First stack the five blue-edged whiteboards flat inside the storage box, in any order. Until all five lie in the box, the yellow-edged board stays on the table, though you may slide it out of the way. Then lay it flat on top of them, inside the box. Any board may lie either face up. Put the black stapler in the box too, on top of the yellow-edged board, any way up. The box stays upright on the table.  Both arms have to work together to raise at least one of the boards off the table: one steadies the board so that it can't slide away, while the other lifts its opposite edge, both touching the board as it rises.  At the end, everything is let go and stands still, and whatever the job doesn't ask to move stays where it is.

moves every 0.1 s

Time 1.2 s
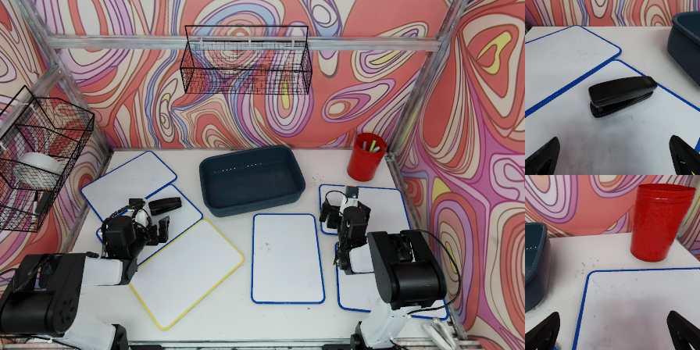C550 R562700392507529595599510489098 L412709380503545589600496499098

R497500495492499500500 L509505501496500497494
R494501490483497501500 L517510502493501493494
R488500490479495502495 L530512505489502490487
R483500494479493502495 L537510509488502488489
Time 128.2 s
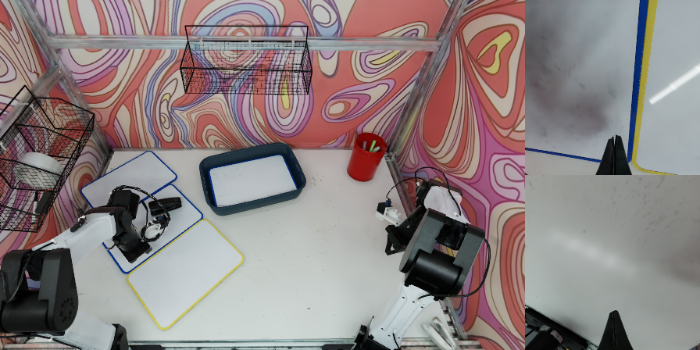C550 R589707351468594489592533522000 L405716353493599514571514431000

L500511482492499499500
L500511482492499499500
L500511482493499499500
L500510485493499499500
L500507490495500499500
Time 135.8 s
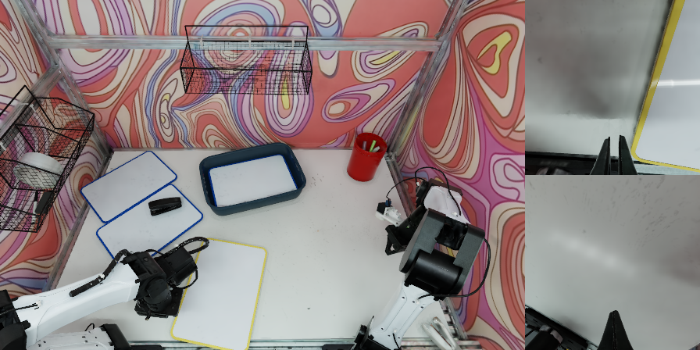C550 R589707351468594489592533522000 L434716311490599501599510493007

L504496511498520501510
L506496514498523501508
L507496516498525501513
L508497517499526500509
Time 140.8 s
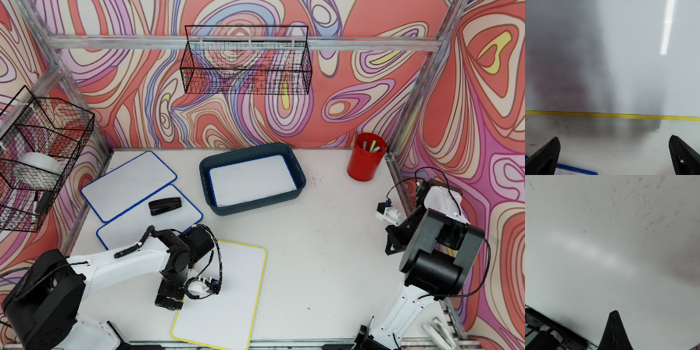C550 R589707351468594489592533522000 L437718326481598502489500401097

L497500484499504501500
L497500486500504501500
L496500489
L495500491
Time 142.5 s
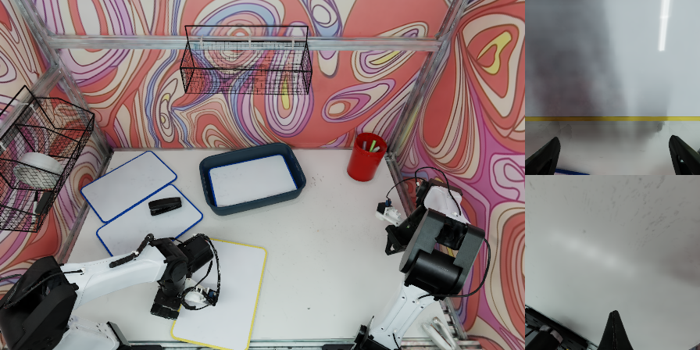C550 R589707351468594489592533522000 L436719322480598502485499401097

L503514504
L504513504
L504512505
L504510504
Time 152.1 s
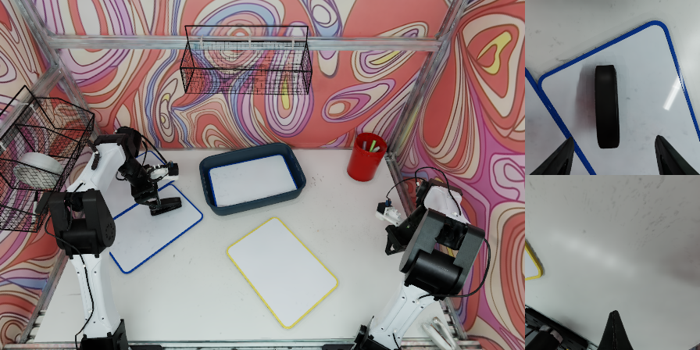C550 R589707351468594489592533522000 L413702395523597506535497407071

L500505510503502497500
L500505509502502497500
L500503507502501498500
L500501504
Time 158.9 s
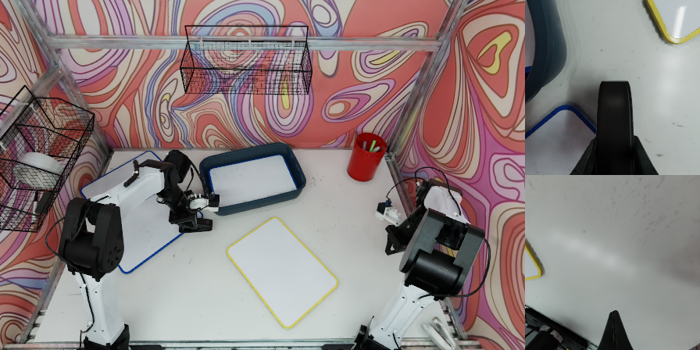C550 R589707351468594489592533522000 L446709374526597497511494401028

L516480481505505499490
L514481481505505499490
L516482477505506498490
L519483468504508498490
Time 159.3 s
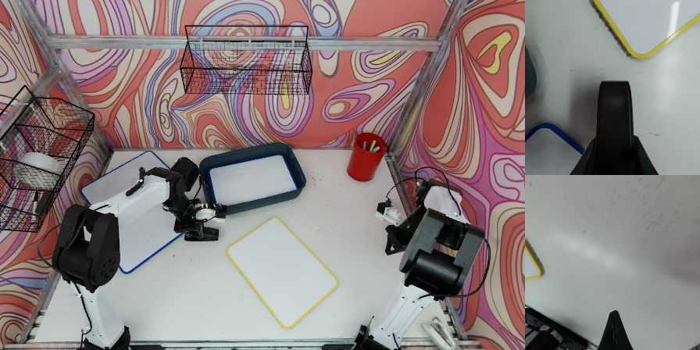C550 R589707351468594489592533522000 L451709365526597496503495400028

L515481478505507498490
L514482478505507498490
L513485474505507498490
L514487465504508498490
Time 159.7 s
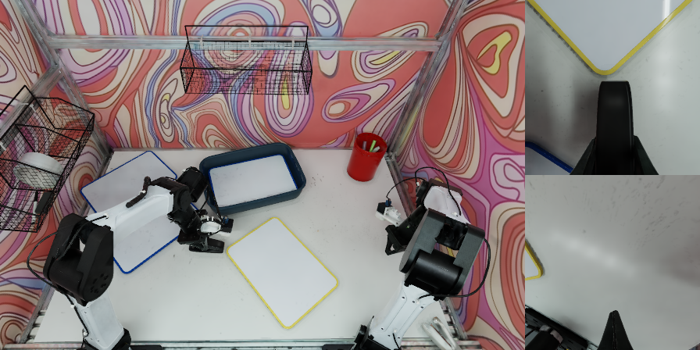C550 R589707351468594489592533522000 L456708355525597494494495400028

L512485475504507498490
L510485476504507497490
L509488473504507497490
L509491463503509498490
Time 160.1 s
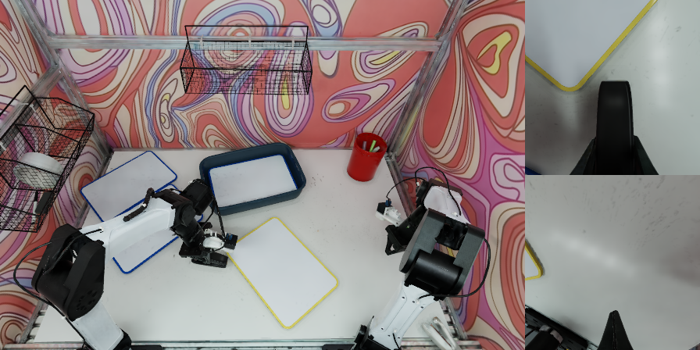C550 R589707351468594489592533522000 L459709345525597492485495401028

L509488473504507498490
L507488474504507497490
L504492472504507497490
L503494464503509497490
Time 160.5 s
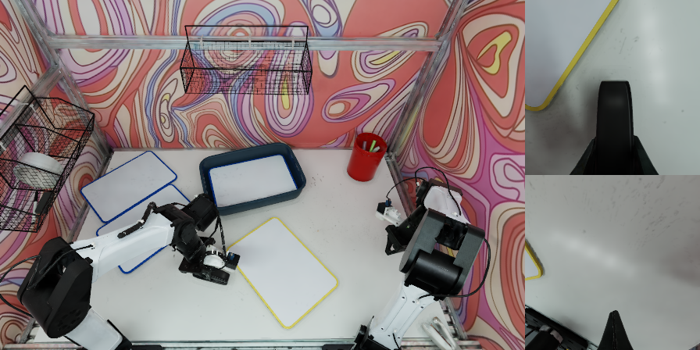C550 R589707351468594489592533522000 L461709333524597490476496403028

L504492474503507497490
L503493475503507497490
L501496472503507497490
L498499463503509497490
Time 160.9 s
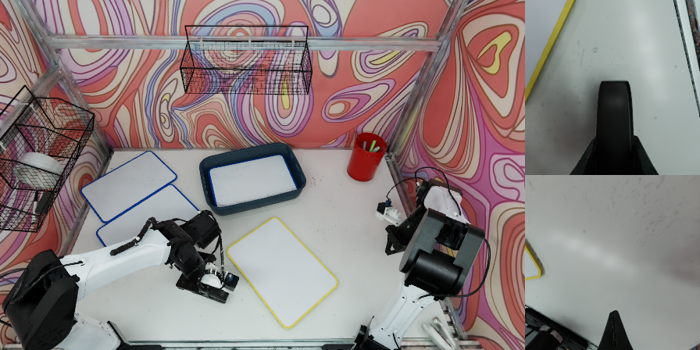C550 R589707351468594489592533522000 L462711325523597488468496405028

L500495474503507497490
L498496477503507497490
L496499475502508497490
L492504465502510498490
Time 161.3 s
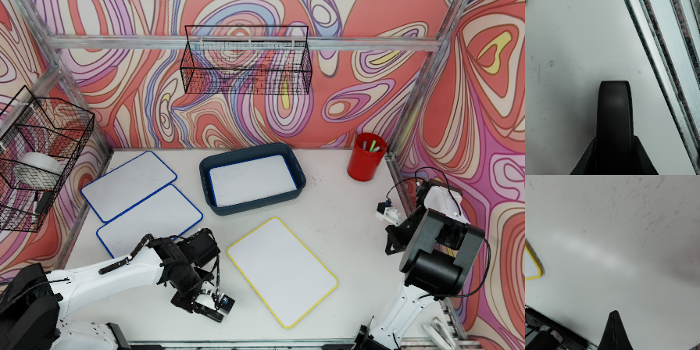C550 R589707351468594489592533522000 L460714312521597485457496410028

L494499473502508498490
L499503489502504497490
L502508501502500497490
L502512504502499497490
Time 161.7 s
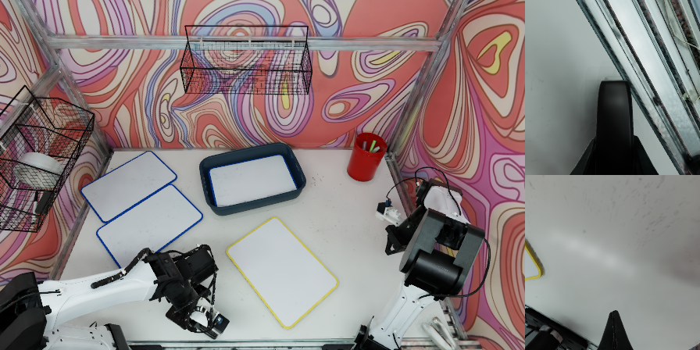C550 R589707351468594489592533522000 L458717306521596484451496413028

L503512504502499498490
L503510505
L502511505
L500511505502499500526
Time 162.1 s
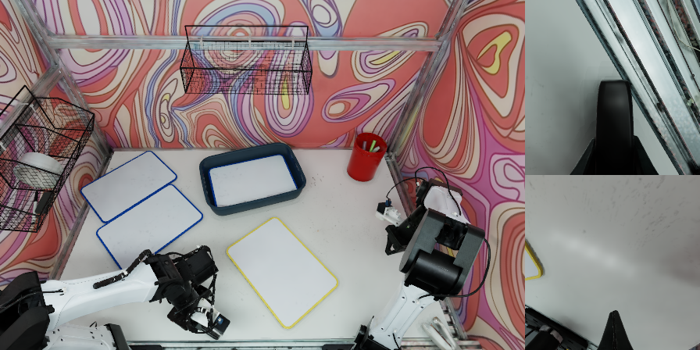C550 R589707351468594489592533522000 L459718306523596484451497413030

L499510505502499501526
L498508504502499501522
L502499505
L503496505502499498500
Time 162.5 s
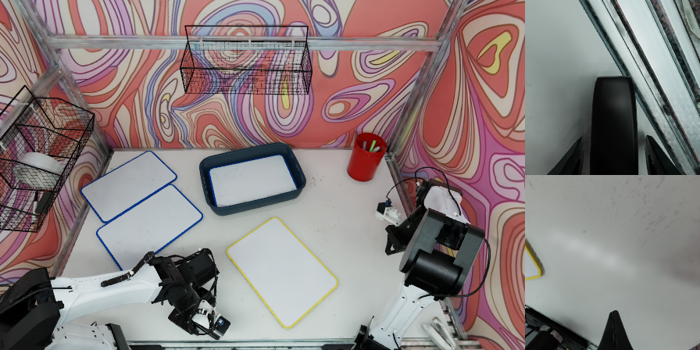C550 R589707351468594489592533522000 L459721306522596484452497413053

L501496504
L500489503
L500482503
L501467503
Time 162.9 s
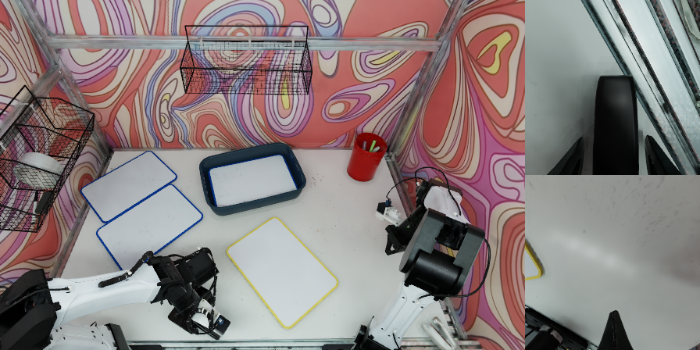C550 R589707351468594489592533522000 L459719307522596485452498412053

L501455503
L499449501
L495449498
L492466495498500503500
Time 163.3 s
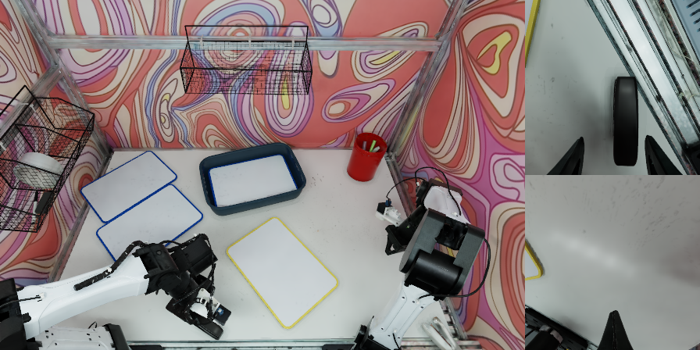C550 R589707351468594489592533522000 L461705309526596488452502413053

L491482494497500503500
L491494494497500503500
L494496496
L497495499
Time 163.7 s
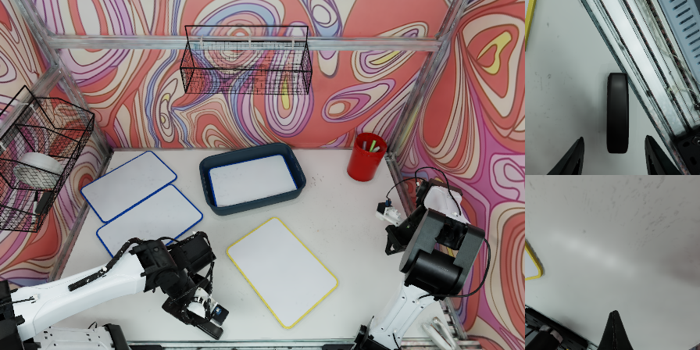C550 R589707351468594489592533522000 L459703307523596486452498413053

L498495500
L499495500
L501495500
L502496500
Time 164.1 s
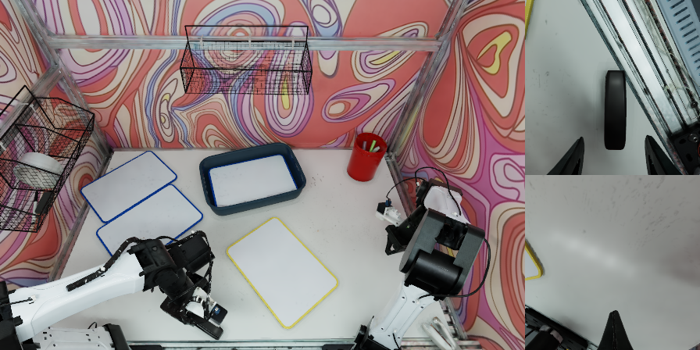C550 R589707351468594489592533522000 L459702307523596485452498412053

L502498501
hold
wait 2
R490491499501497500514 L502498509501497501500
R480482498502493500506 L502496519501493502500
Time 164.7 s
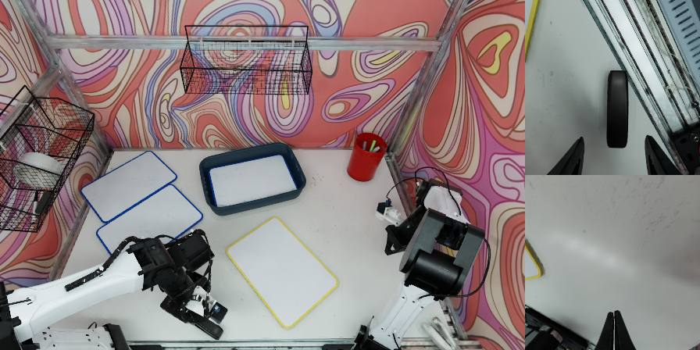C550 R589707351468594489591533523006 L459701308524596486453499412053

R470477504503487498505 L502494533502489503494
R463475510504482497500 L500496540502486505494
R469481511504484497500 L499499534501488505500
R474488517504484496505 L496500535501488505495
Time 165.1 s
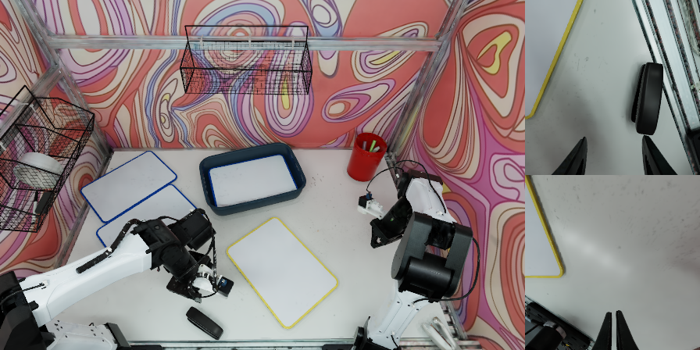C550 R578702354472595487587531539007 L461698320525597491465501407047

R475491522505483495505 L493500537501487506495
R479493522505485495500 L493501534501488506500
R475497523505483495505 L491502534501487506500
R474503523503483495500 L490503535501487505500
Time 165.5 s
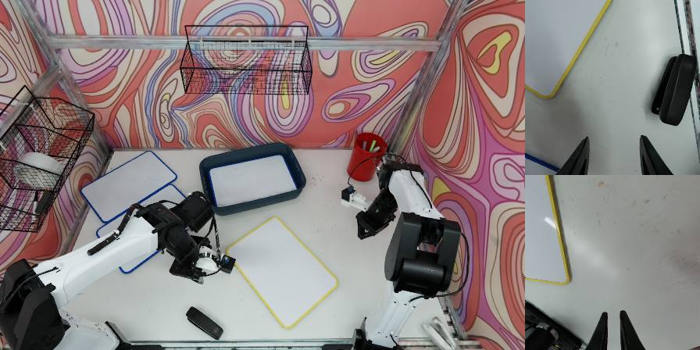C550 R569699360478597488580525554014 L459696331523597496476501403043

R475505523503484495500 L489503534500487505500
R471505526504484496500 L488504535500487505492
R470504526505484496500 L486505534500487506492
R471503525506484496500 L486505532500488506500
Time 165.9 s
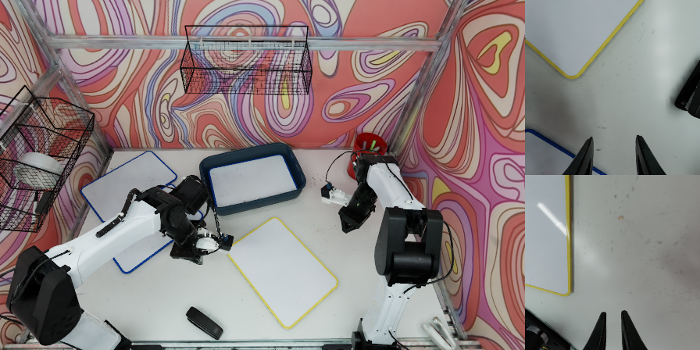C550 R559700366483598487570521568015 L456695343522598500489502401036

R468504523506484496509 L484506532500488506500
R466504522506484496509 L482506532499488506500
R465505522506484496500 L481507531499488505500
R462505521507483496505 L480508531499488505492
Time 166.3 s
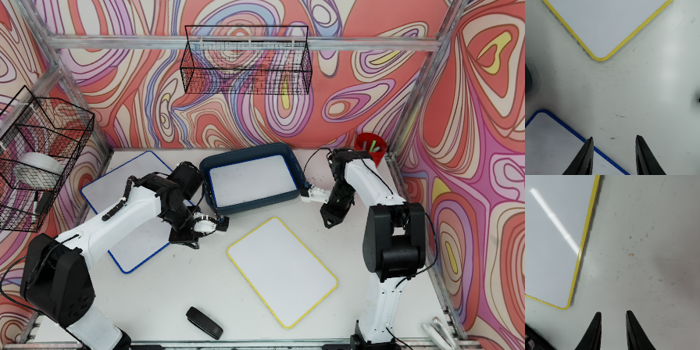C550 R547700370487599489557516580025 L452695354519598503500503400034

R461505518507484496505 L479508529499488505492
R459505518507484497500 L479508529499488506500
R458504516507484497500 L477509528499488506500
R457505515507484497500 L476510527498488506500
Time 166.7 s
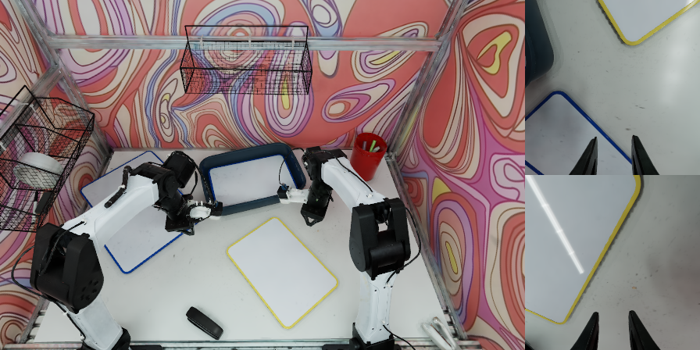C550 R533701373491599492542511590028 L446695363516598506511504401029

R456505513507484497500 L475511526498488505500
R469504511506489498500 L481510518498491505500
R469505510506489499509 L481511517498491505493
R467505508506488499509 L479511518498491505493
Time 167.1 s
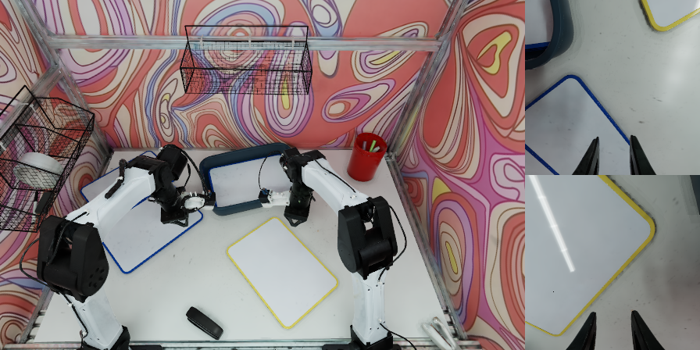C550 R522702374493600495530507595035 L440696370514599507520504402024

R459505508507486498500 L475511523498489505500
R464505507506489499500 L479511517498491504500
R464505504506489499500 L478512516498491504500
R464504503506489499500 L477512516498491504500
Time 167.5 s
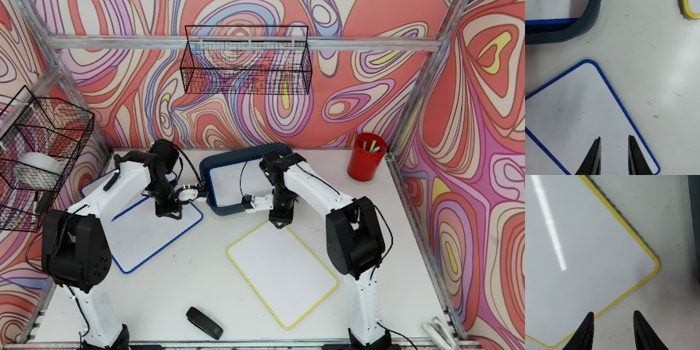C550 R511702373494600498517503598037 L434697376512599508528505404022

R458504503507487499500 L473513521498490505500
R465504503506489499500 L478513516498491505500
R464505500505489500508 L477514514497491505492
R464505498506489500508 L476514514497491504492
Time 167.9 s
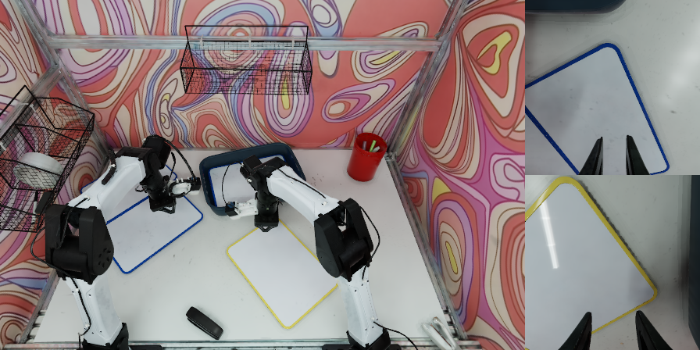C550 R500703371495600501505500600043 L427698382509599509535506407017

R458505497507488500500 L471514518498490504500
R465505498506490500500 L476514512498491504500
R464505496506490500500 L475514511497491504500
R464505496506490500500 L475514512497491504500
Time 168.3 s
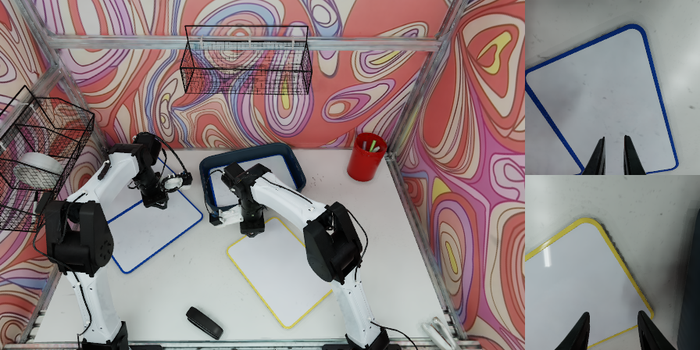C550 R489703367495600503494496600044 L419699386507599510543506410015

R459505493507488501500 L469515516497490504500
R465505495506490501500 L474516510497491504500
R465505491505490501508 L474516508497492504494
R464505491506490501508 L474516509497492504494
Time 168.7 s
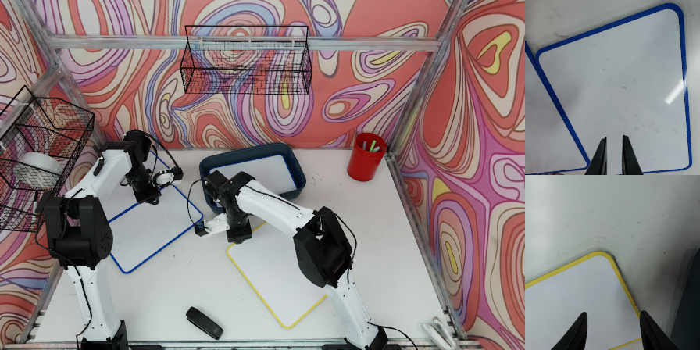C550 R479704362494600506483493598050 L411701390504599510549507413010

R459505489507489501500 L469517512497490504500
R466505490506490501500 L474517509497491504500
R465505489505490501500 L474518507496491504500
R465505488506490502500 L474518508497491504500
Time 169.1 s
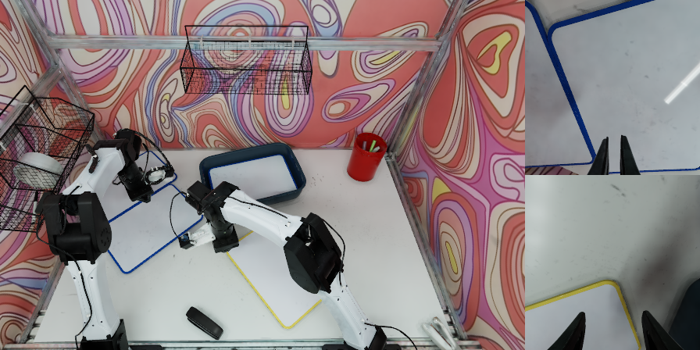C550 R469704356492599508472490595052 L404703394502599510556507417009

R460506485506489502500 L469519511497490504500
R468507487505491501500 L474519506497491504500
R466508486506490502508 L474521506497491504500
R465510487506489502508 L475523508497491504500
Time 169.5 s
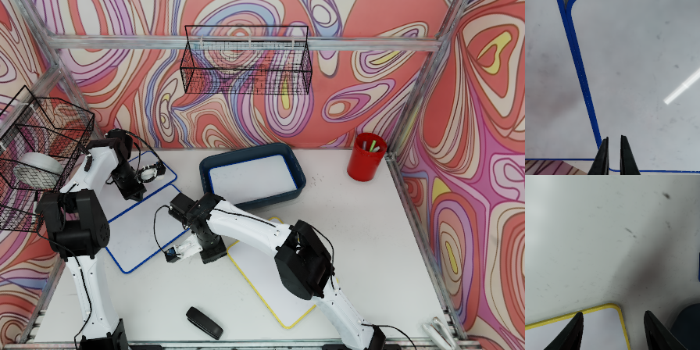C550 R461706349491599510462487592058 L396706396499600510562508422009

R462510486507488502500 L472524512498491504500
R465510488506490502500 L475523510498491503500
R470513493505491501500 L481524508498492503491
R475515499505493501500 L487523508498494503491
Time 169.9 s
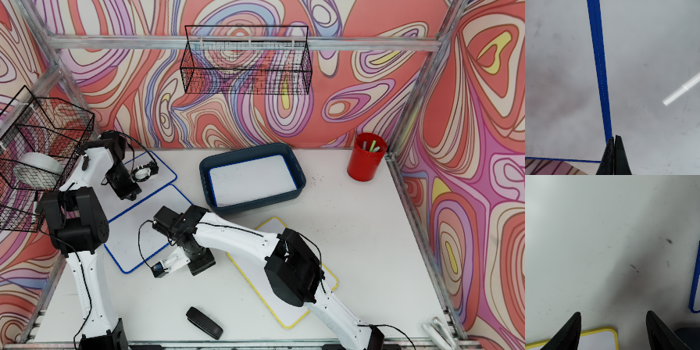C550 R452708344489599512453484587060 L389710399498600509567508426000

R478516502505494501500 L491523509499495503500
R481516501504495501500 L491523508498495503500
R481513500504495501500 L491522506498495503500
R481510501504496502500 L491520505499496503500
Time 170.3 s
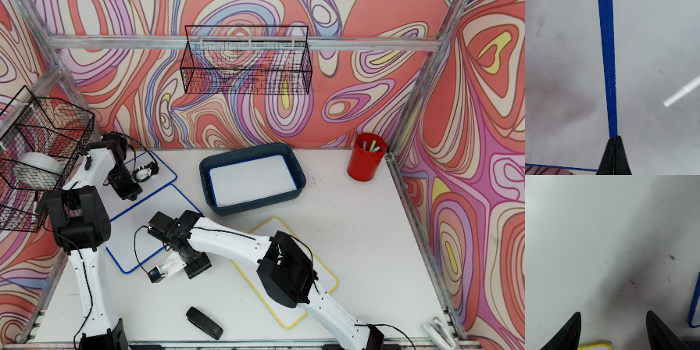C550 R449712344489599513449484584060 L388713401497600509568509428000

R482509502504496502500 L492519504499496502500
R484510501504497502500 L492518504498496502500
R484511501503497502500 L492520503497496502500
R484511501503497501500 L493521503497496502500
